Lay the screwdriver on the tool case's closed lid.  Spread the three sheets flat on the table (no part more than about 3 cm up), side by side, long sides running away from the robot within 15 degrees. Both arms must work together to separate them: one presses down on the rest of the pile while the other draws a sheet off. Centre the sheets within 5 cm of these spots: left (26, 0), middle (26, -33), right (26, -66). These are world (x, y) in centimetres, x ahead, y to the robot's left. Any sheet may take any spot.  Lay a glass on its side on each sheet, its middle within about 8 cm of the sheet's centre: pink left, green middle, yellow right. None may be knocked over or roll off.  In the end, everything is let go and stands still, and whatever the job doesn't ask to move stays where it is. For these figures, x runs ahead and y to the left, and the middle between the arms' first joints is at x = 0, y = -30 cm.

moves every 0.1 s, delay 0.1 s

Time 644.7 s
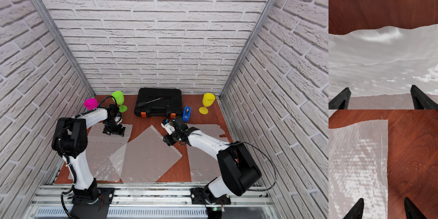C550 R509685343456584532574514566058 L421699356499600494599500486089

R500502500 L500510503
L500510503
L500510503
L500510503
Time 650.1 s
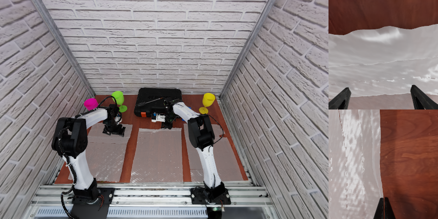C550 R500694366457589485504518598002 L421699356499600494599500486089

R495504507502497502537 L500505503
R495502509503500502537 L500501503504500500500
R502492492494500499524 L500488504508500499500
R509482478486500496500 L500476504512500499500
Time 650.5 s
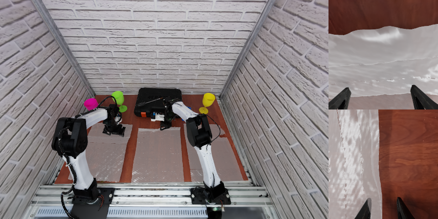C550 R499694368456589487503516599037 L421699356499600495599500486089

R501471504504501500495 L501470504513500499500
R491465532525501504495 L501464504512500499500
R484464542539502508500 L500469502509500499500
R480455547548502511500 L500477498505500500500
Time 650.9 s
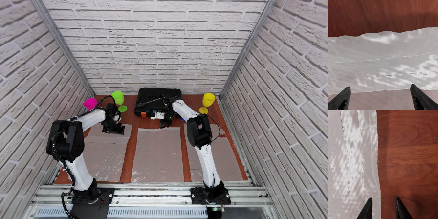C550 R500689372455589495504507600033 L421694358500600505599500486089

R483455534546502511500 L500485496
R484459523542502509500 L500487494
R490467510537503507500 L499487495
R494471504534503506500 L499487495
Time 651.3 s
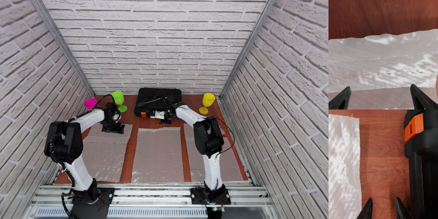C550 R498683375450583524505476597033 L421693358500600506599500486089

R496470502533503506495 L499488495
R496467502533503506495 L499491495
R498479497525503503500 L498496495
R500493490517502500500 L499501496
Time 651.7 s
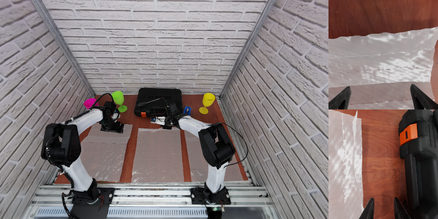C550 R498681370449574544507452588029 L421689358501600508599500486089

R505519481501500495500 L499502497
R510542472488499491500
R508538479487499492500
R506537484489499493500
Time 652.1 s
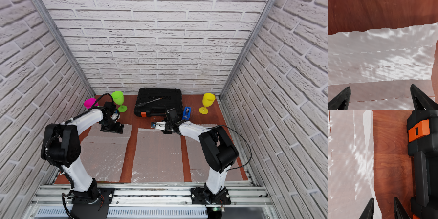C550 R500689365453578541505456590029 L421690357501600507599500486089

R503528489493499495500
R500518494496499497500
R498512497
R498510498499499499500
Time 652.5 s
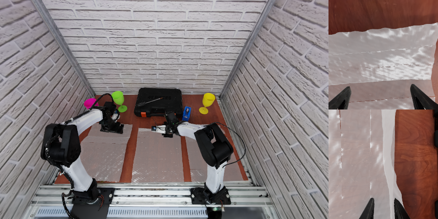C550 R501696362456583535503463593029 L421690357501600507599500486089

R498509498
R498509498
R498509498
R498508498
R498507498500499499516
R498505498500499499516
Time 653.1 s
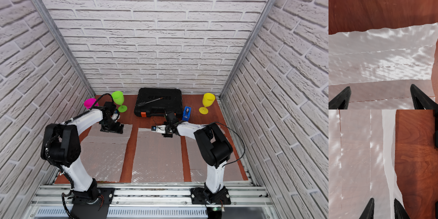C550 R501696363456582535503462592035 L421690357501600507599500486089

R499504496500499499525
R501505493499499499517
R504512483488499497515
R508519473476498495507
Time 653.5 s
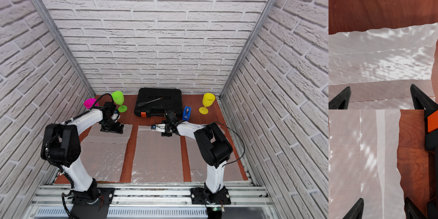C550 R500695365455581538504459591062 L421690357501600507599500486089

R508519473471498495510
R508520474468499496507
R508519472467499497509
R508518471466499497506
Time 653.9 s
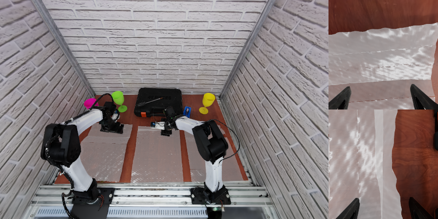C550 R500695366455586524503474597073 L421690357501600507599500486089

R508517470466499497508
R508516470467499497506
R506513478478499498500
R503510486489499499500
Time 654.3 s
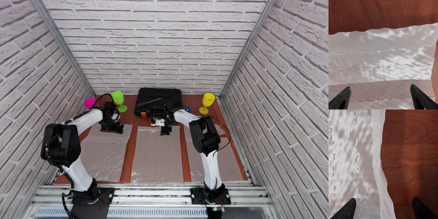C550 R499698366454589502503499600082 L421690357501600507599500486089

R503508487494499498500
R504508489495499498500
R504507489495499498500
R504507489495499498500
R504507489495499498500
R504507489495499498500
R504507490496499498500
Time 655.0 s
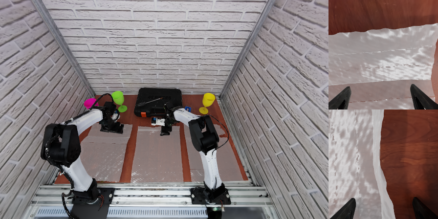C550 R500698365453589501503501600082 L421690357501600507599500486089

R503507491496499498500
R503506493497500498500
R503506494498500498500
R503506495
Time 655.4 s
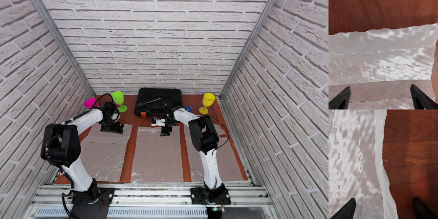C550 R500698364453589499503503600082 L421690357501600507599500486089

R503506495
R503506495
R503505495
R503505496
R503505496
R503505496
R503505496
R503505496
R503505496
R503498496500500499500 L500499498505500499500
R503490496502500500500 L500498496510500499500
R502474497506500501490 L500496485514500498500
R502458499510500503490 L500487482518500498500
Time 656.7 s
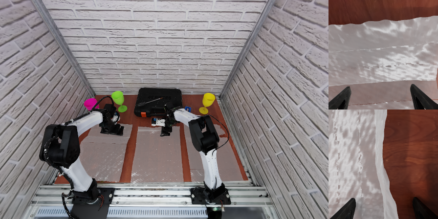C550 R500698363453588499503503600080 L421693354501600508599500486089

R493444520527502506481 L500490482514500499500
R481429544546504512486 L500498483508500499500
R476425548554504514479 L500507489500500500500
R475423544556505515486 L500512490495500500500
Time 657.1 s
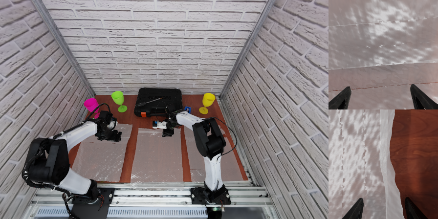C550 R502693361454588514502486599053 L420693344502599516599501486089

R479428533551505514480 L501510496495500501500
R483431524547506513486 L501513497494500501500
R488454513532504509487 L501512498494500501500
R493476503518502505494 L501509500495500500500
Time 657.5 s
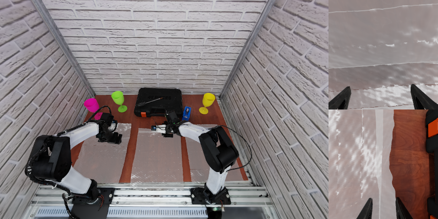C550 R501690359454581537502460591032 L420697343501599511599500487089

R496495500504501502500 L501506502497501500500
R497507496496501500500 L501505502497501500500
R493503503497501501500 L501503502
R491500508 L501503502
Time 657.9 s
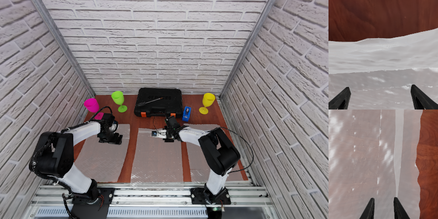C550 R503697353458585534500463593028 L420699342501600507599500487089

R489498511501501504500 L501503502
R489502510501501503500 L501503502
R490504510501501503500 L501503502
R492507508500501502500 L501503502
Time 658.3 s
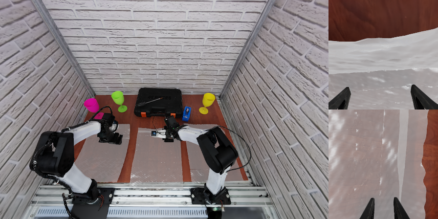C550 R502697354458585533499464593028 L420699342501600506599500487089

R494507507 L501497503502501500500
R494506506 L501492503504500500500
R495506505 L501479503510500499500
R496506505 L501465504515500499500
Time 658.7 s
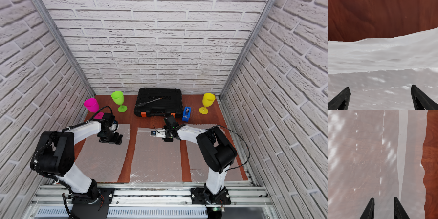C550 R501697355457584533499464593028 L420698343501600507599500487089

R496505505501502502519 L501459504517501498500
R496503505501501502519 L501460504516501498500
R496502503501501502531 L501476501510501499500
R495502500499500501521 L500489498504500500500
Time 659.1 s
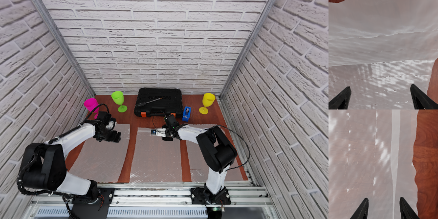C550 R501695358456582537501460592054 L420688344502597522599501487089

R498509489489500500518 L500495498
R501516478477499498508 L500495498
R501517477471499498512 L501495498
R501518475468499499509 L501495498
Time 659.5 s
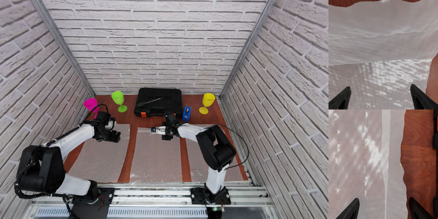C550 R501695360457585532502466594075 L420688344502597522599501487089

R501518473466499500511 L501495498
R501517471465499500507 L500495499
R501517470465499500509 L500497499
R501516469466499499506
